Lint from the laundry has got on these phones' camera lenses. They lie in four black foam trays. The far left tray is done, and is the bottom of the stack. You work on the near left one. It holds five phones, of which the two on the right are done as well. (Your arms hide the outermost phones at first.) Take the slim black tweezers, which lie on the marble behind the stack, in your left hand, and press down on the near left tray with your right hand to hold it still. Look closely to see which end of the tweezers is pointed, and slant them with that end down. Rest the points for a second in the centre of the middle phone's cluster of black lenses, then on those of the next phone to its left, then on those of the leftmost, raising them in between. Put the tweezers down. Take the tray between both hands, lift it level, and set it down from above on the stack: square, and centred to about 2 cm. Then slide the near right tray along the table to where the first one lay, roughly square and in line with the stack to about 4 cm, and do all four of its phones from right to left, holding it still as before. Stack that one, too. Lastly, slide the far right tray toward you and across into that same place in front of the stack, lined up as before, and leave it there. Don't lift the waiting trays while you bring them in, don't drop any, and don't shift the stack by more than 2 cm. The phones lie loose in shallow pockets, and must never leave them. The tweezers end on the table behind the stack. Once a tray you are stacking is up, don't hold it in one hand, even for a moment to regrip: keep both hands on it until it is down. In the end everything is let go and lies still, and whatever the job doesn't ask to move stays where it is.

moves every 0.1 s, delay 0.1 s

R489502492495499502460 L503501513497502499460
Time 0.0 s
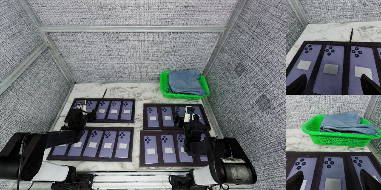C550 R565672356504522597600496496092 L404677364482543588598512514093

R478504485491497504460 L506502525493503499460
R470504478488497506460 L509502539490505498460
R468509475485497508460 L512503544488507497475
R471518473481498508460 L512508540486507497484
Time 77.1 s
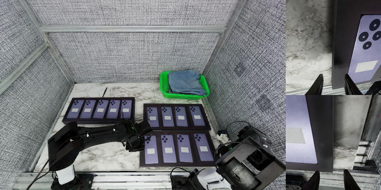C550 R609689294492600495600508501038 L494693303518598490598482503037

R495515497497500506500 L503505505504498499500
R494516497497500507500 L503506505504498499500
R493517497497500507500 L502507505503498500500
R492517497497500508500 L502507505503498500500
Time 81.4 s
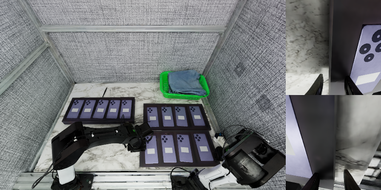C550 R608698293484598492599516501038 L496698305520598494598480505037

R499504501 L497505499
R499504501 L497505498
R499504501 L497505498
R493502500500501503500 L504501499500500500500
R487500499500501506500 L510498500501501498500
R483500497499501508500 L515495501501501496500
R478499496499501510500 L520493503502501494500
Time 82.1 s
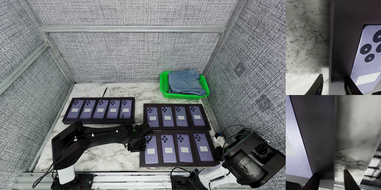C550 R608698293484598492599516501038 L496698305520598493598480505037

R474499495498501512500 L522492505502501492500
R474498494498501512500 L524490505503501491500
R472498492497501513500 L526489505503501490500
R469498491497501514500 L529487506503501488500
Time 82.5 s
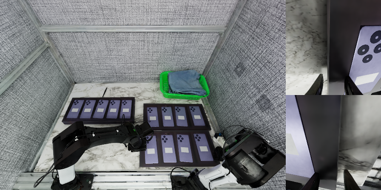C550 R607698293481598493598519500038 L497698305521598493598480505037

R466497490496501515500 L534484506504502486500
R463496489495501517500 L538482507504502484500
R458495487495501519500 L544478509505502481500
R454493486494501521500 L548474509506503479500
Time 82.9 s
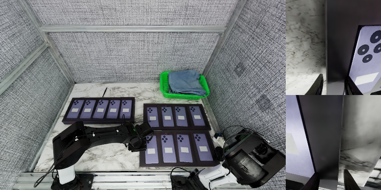C550 R606697293480598493598520500038 L497698305521597493598479505037

R454493486494501521500 L547474509506502479500
R454493486494501521500 L547474509506502480500
R452494486494501521500 L546478508505502481500
R450495486494501521500 L545481508505502482500
R455498487496501519500 L536488506504502486500
R460500488497501517500 L528496504504501491500
R463502489499501515500 L523499502505500493500
R466503490500501514500 L518503501506500496500
R471503492502501512500 L512505500507499498500
R475503493503501510500 L506507498507499500500
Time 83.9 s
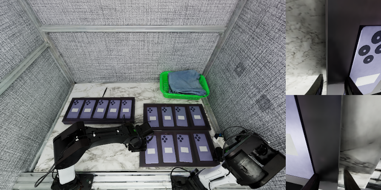C550 R606698293480598496598520499038 L497698305520598494598480505037

R476503494504501509500 L504508497507499500500
R477503494504501509500 L503508497507499501500
R477503495504501509500 L503508497507499501500
R476503495503501510500 L503508497507498501500
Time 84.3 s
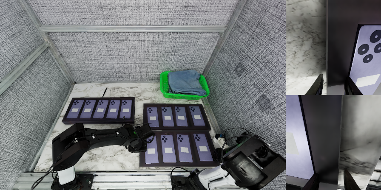C550 R606698293481598501598519500038 L497698305519598499598481505037

R478503496502501509500 L501508497506499501500
R480503496501501508500 L501508497505499501500
R481503497500500507480 L500508497503499501480
R483503497500500506480 L500508497502499501480
